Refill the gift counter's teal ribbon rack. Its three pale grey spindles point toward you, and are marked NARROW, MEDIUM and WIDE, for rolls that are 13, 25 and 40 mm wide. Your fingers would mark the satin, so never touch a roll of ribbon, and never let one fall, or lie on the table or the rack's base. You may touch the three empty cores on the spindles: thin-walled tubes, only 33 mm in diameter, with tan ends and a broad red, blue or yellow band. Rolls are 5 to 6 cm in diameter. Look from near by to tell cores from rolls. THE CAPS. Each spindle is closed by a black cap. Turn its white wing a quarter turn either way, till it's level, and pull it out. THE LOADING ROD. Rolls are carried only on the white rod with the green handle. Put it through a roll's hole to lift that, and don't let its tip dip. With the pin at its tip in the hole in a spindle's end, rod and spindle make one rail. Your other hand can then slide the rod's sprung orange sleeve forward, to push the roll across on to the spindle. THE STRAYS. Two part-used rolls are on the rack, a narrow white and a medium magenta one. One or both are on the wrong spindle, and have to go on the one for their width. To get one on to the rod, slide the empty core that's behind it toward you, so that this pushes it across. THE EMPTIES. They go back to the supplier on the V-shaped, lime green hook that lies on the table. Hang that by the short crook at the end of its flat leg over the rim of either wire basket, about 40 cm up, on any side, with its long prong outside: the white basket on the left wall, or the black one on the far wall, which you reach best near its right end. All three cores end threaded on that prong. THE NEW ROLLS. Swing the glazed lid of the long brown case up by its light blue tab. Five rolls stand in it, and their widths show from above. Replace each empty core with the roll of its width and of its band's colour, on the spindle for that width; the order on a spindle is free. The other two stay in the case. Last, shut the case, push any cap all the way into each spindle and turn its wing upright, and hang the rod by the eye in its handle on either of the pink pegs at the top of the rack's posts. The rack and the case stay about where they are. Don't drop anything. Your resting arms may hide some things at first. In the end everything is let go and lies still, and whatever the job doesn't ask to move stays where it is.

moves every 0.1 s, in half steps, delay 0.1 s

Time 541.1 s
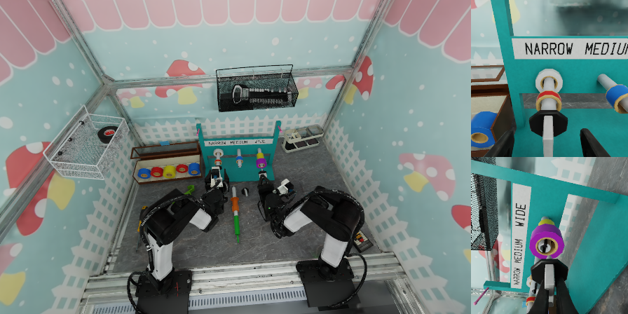C550 R529674369490505599519598497007 L479674376494499600600501506062

R507598480465460359494
R510604477465452359494
R508604472463446363494
R506596476464442373494
R503586478466438381493
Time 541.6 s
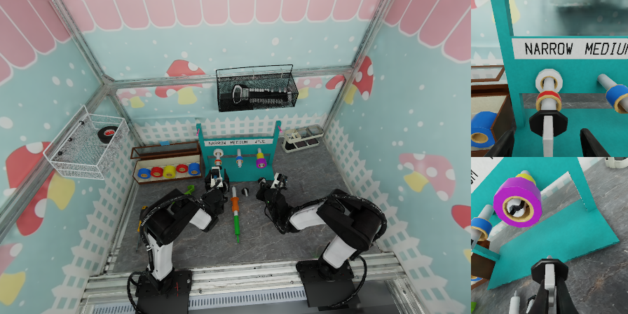C550 R530687367481532593582558497008 L479674376494499600600501506062

R505572480471444402493
R505562480475452420493
R505556484484466447493
R503552488488478465493
R505556490492488477493
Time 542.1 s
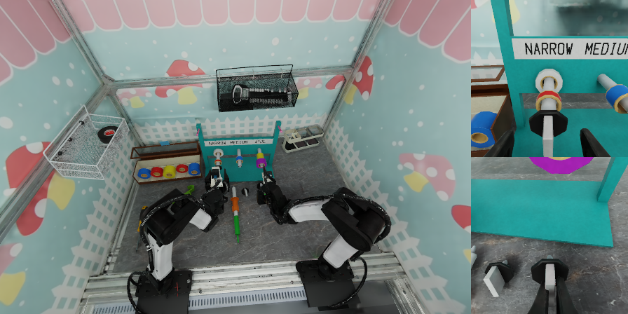C550 R529698365478556580597508521008 L479674376494499600600501506062

R507560490491494483493
R506542494495498490493
R504524496
R504512496
R504512496
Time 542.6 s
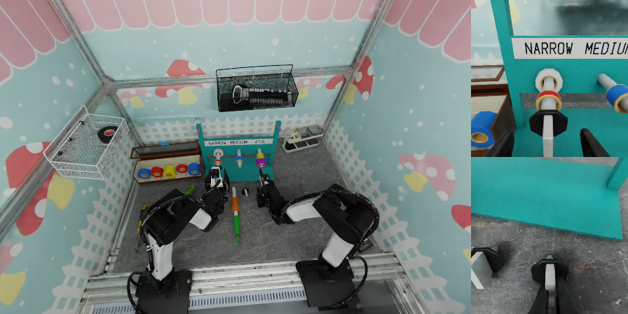C550 R530704364479561577597503525008 L479674376494499600600502506062

R506514494
R506514494
R506514494
R506514494
R506510496
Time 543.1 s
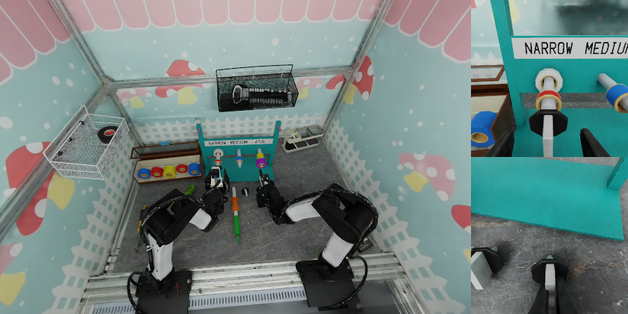C550 R530705364479561576597502525008 L479674376494499600600502506062

R506506496
R504502498
R504498500
hold
hold
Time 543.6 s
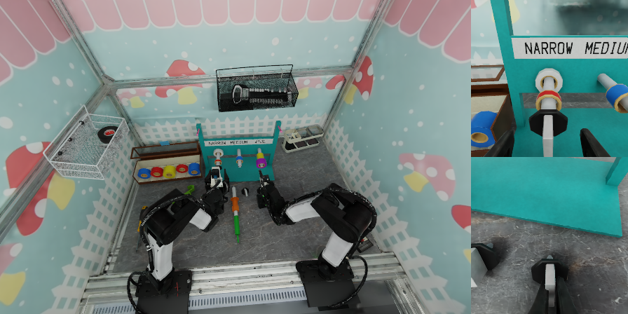C550 R530706364480561576597501525008 L479674376494499600600502506062

hold
hold
L500500500500500500460
L500500500500500500460
L500500500500500500460
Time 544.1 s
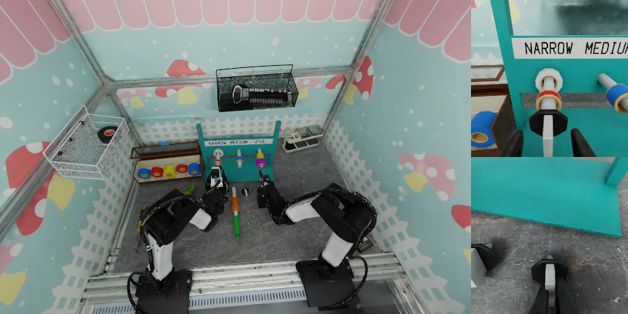C550 R531706364480561576597501524008 L479674376494499600600502506044

L500500500500500500478
L500500500500500500490
L498500500500498500494
L498500500500498500494
L498500500500498500494
L498500500500500468494
L500500500500500436494
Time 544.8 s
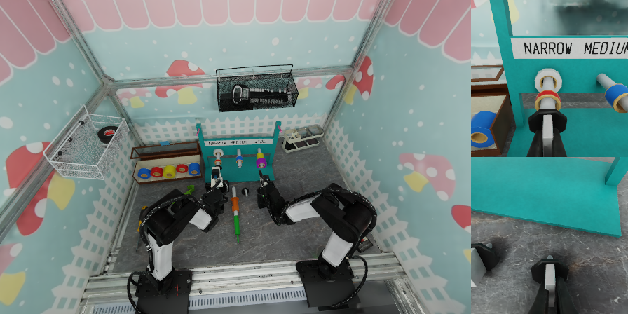C550 R531706364480561576597501524008 L479674376494499600600501506007

L500494500503500398494
L500486500505502372494
L500486500505502368494
L502488500503502370494
L500488500503502368494
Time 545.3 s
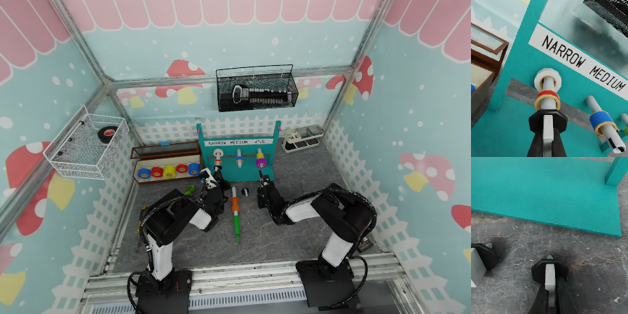C550 R531706364480561576597501524008 L479674376494500600583445505007

L500488500503502362494
L500490500505500370494
L500490500504500382494
L500492500502500408494
L500492500503500430494
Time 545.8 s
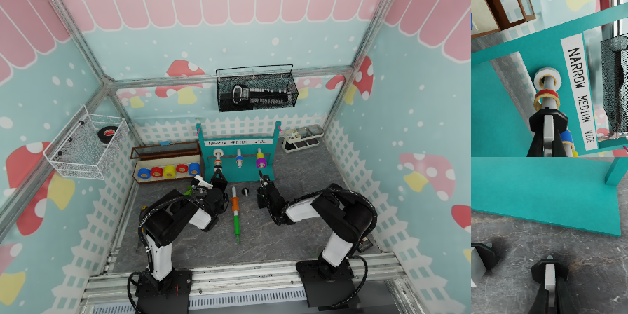C550 R531706364480562576597501524008 L479674376495502600529404503007

L498494496501500456494
L498494496500498476494
L497494480501498488494
L498494466500498494494
L498498446498498498494
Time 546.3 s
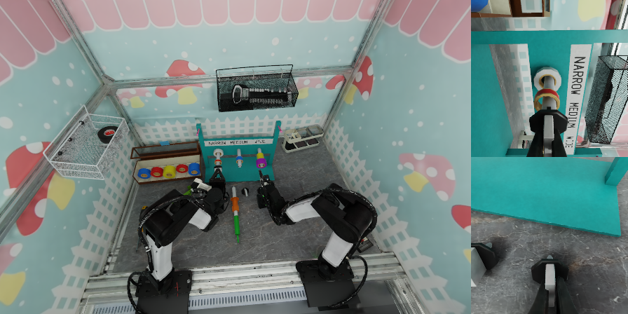C550 R531706364480562576597501524008 L479674375496502600502400502007

L496500434498498502494
L498516444490502525494
L499528460483506549494
L498536476474516580494
L497548480467524604494
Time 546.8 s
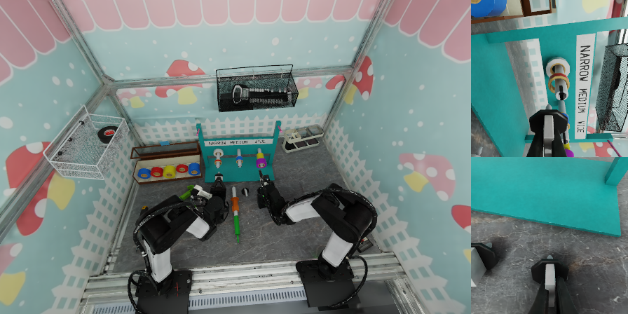C550 R531706364480562576597501524008 L480678366498508600516402508007

L497562480462534620494
L495574480457540625494
L496580478455548627494
L498580476453554625494
L499570478456558617494
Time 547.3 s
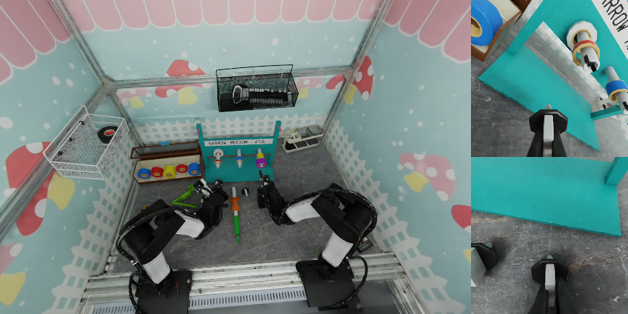C550 R531706364480562576597501524008 L479687364504529596571432518007

L503558482459562609494
L503546486466556588494
L503536488471548570494
L503530492483534547494
L504530496490522529494
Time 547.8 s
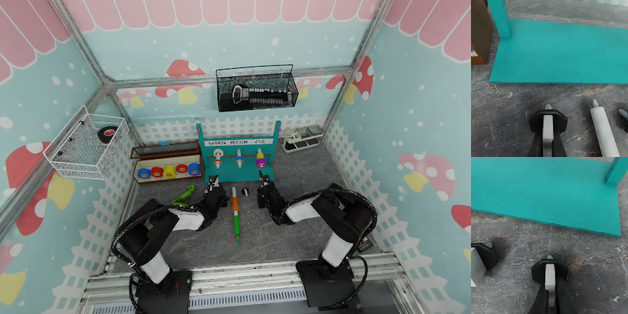C550 R531706364480562576597501524008 L479699362507557582600492497007

L502534498495512516494
L500536498497506508494
L502518502
L502502504
hold
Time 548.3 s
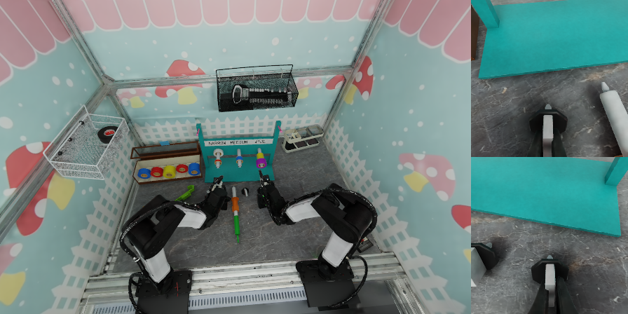C550 R531706364480562576597501524008 L479705362507561579600501491007

hold
hold
hold
hold
hold
hold
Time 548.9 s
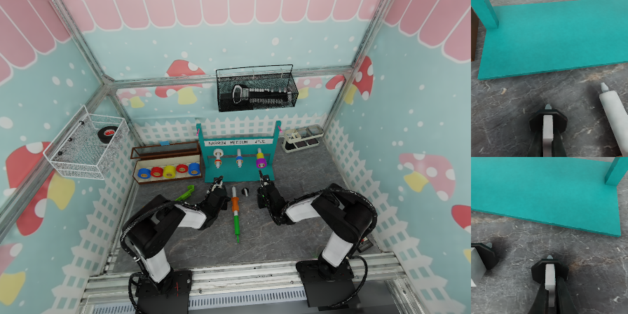C550 R531706364480562576597501524008 L480705362507561579600501490007

hold
hold
L500502498498500502540
L498502500498500502540
L498502500498500502534
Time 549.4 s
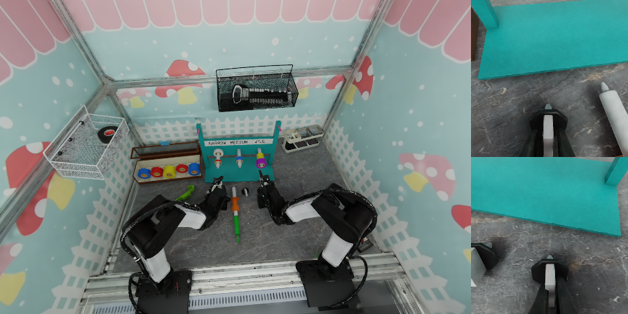C550 R531706364480562576597501524008 L479705362507560579599501490032

L500502500500500500507
hold
hold
hold
hold
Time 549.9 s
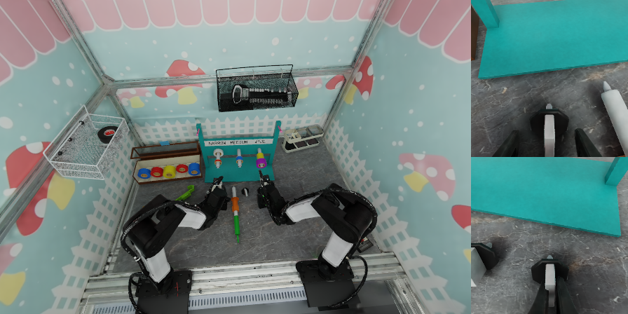C550 R531706364480562576597501524008 L479706362507561579600502490051

L499484482500500500500
L496470464
L488468447490508505500
L480464443485514509500
L453478447467530520500
L432498441448546531500
L407508450435554536500
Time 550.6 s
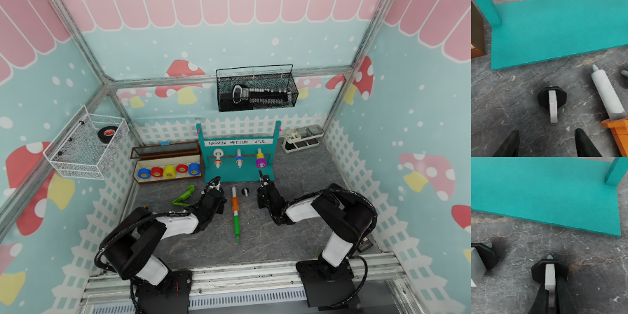C550 R531706364480562576597501524008 L475700354510568573598505482051

L411504456429562535500
L414494468428568531500
L414490472428570531500
L413494480426568529500
L415498484424566527500
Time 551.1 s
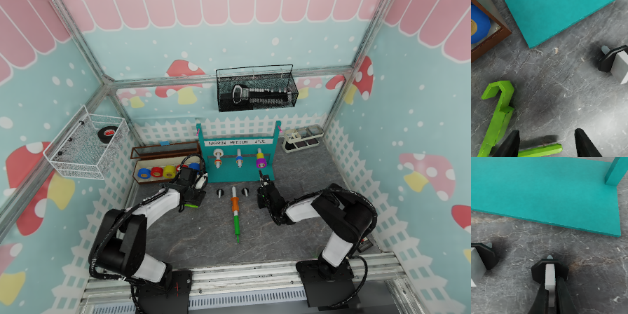C550 R531706364480562576597501524008 L453697357508591540587513453051

L426494493434556522500
L436490498445548518500
L459490491459534511500
L471490490469524508500
L483492483478514506500
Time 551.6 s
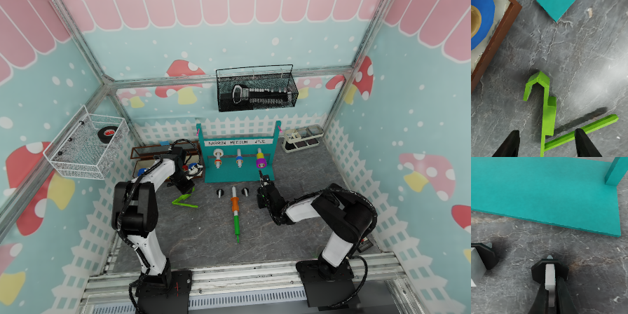C550 R531706364480562576597501524008 L439697364502599510570506429051

L491492479484508505500
L495492480490504503500
L497492484492502501500
L499492488494502502500
L499492490
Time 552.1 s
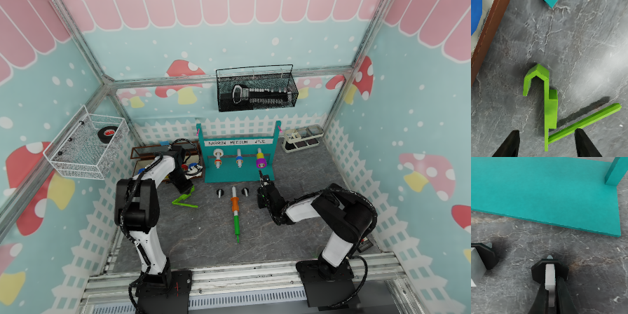C550 R531706364480562576597501524008 L438697363501600505567503426051

L499492492
L500494496
hold
hold
hold
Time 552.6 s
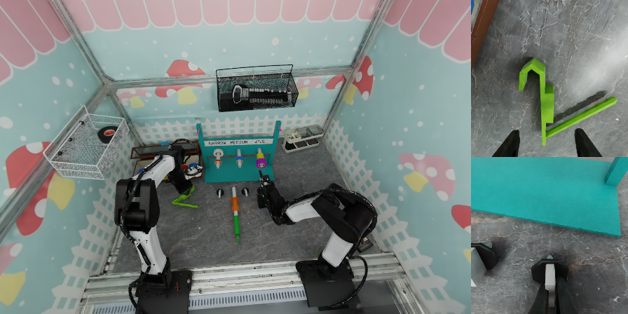C550 R531706364480562576597501524008 L437696362500600502567501425051

hold
L502514506
L501530512504500498500
L501546512
L501560508
L502566500
L502564498
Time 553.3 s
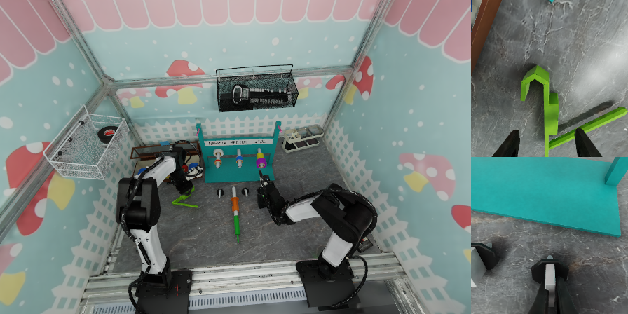C550 R531706364480562576597501524008 L437701363500600503567502425051

L500554498
L502544498500502500500
L502532498
L502524496
L500518494
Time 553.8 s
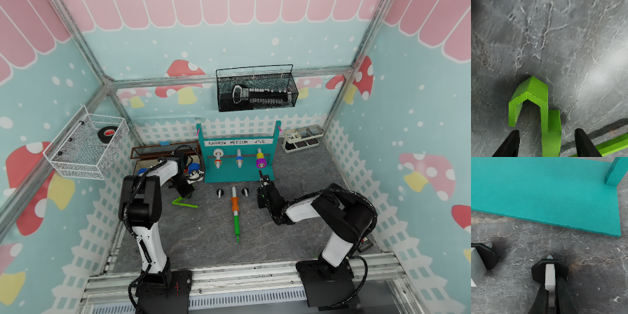C550 R531706364480562576597501524008 L437707363500600503566502425051

L501516492
L501516490
L501516490
L501514492
L500508496
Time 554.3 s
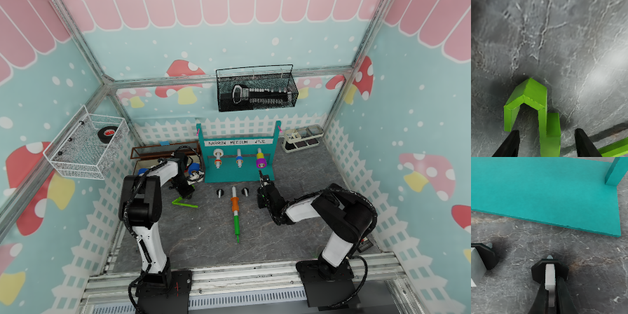C550 R531706364480562576597501524008 L437709362500600503566502425051

L500504500
hold
hold
hold
R500502500500500500540 L500500498500500500460
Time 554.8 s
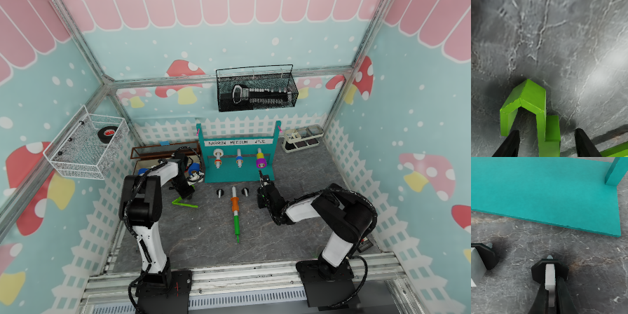C550 R531706364480562576597501524008 L437709362500600503566502425051

R500500500500500500540 L500500498500500500460
R500502500500500500529 L500500498500500500467
L500500500500500498485
L500500500500500498486
L502500500500500500486
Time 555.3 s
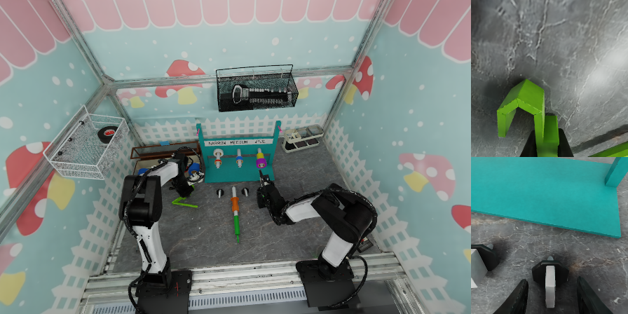C550 R530706364480561577597501524047 L437710362500600503566502425016

hold
R507490480 L502478496
R513476463498502500500 L501456492498498498490
R510454447496500504500 L503428492
R500440440491500507500 L506398494500498496490
R484422439489498513500 L522376507513496491490
R472414438485496519500 L537366513523494484490
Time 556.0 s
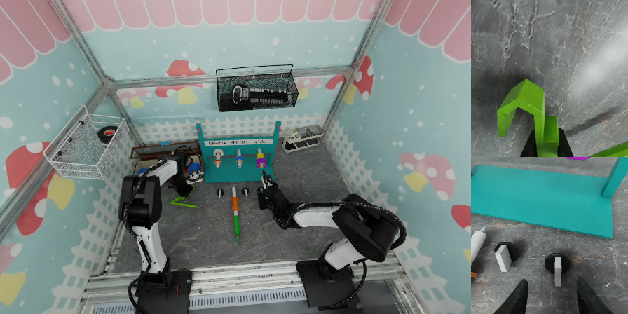C550 R529694358474558577596506527047 L437704361500600500566500425016

R456398441484492525500 L560370508530490474490
R446382446484490529500 L578376509534488466490
R444380444484488531500 L601370511541488457490
R444382444484488531500 L618364510544490447490
R450392444484488529500 L630360509546492439490
